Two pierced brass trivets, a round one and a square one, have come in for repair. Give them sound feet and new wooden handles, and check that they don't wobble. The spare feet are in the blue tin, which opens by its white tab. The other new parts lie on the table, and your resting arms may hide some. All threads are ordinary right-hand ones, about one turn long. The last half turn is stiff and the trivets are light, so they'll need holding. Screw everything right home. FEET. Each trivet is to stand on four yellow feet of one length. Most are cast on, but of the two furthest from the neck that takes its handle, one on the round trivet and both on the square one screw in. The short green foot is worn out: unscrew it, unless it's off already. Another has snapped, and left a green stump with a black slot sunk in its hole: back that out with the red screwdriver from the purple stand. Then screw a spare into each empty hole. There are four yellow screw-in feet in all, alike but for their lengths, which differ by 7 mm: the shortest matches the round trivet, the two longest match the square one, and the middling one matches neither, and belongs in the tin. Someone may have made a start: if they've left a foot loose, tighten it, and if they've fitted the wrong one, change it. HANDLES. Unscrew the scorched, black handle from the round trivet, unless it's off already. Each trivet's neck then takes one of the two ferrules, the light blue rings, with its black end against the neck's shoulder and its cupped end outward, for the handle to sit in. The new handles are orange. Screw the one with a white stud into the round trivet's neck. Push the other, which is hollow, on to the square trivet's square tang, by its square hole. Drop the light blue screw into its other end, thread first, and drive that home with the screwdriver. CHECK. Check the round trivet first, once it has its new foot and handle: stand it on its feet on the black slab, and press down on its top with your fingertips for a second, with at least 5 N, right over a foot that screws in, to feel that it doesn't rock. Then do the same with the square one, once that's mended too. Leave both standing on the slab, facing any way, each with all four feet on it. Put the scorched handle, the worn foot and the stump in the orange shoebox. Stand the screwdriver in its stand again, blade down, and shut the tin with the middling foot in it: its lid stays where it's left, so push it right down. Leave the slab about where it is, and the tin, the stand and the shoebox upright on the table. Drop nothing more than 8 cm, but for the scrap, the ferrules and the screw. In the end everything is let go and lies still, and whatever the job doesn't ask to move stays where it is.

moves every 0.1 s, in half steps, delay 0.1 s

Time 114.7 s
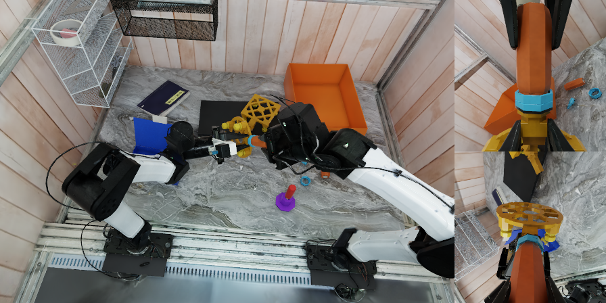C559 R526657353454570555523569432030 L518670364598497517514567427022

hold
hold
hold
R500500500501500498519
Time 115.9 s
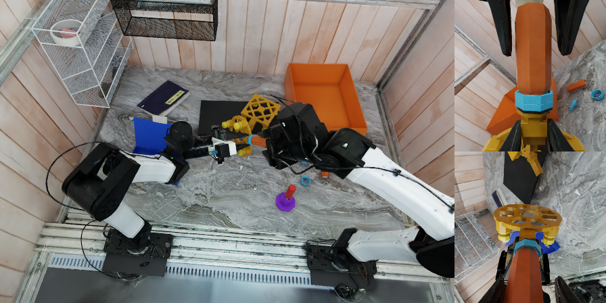C559 R526658354455570556535571439048 L518669364598496517515567428022

R502496499573388407500 L502506501
R501496498579382400500 L500504500
R501496498580378398500
R501496496580376397500
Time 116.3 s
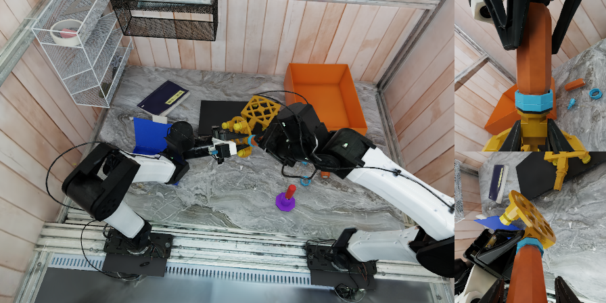C559 R526658354456570556583555496048 L518670364598497517515567427022

R501496496583376395500
R501496498583376395500
R501494498582376397500
R499494498582374397500
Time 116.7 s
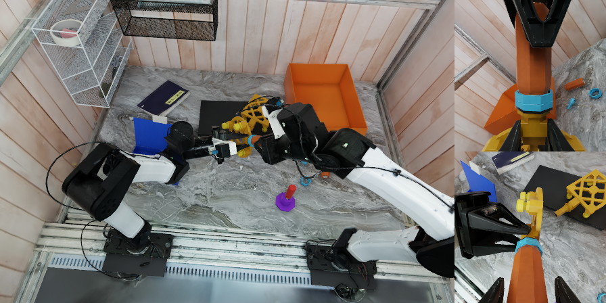C559 R527658354457570556580500560048 L518670364598497517515567427022

R497494495580374397500
R497494495580374397500
R497494495580374397500
R497494495580374398500
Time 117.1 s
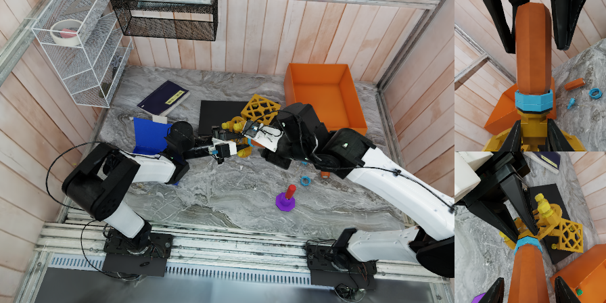C559 R527658354458570557519445582048 L518670364598497517515567427022

R495494494580374398500
R495494494580374398500
R495494494580374398500
R495494494557408427500
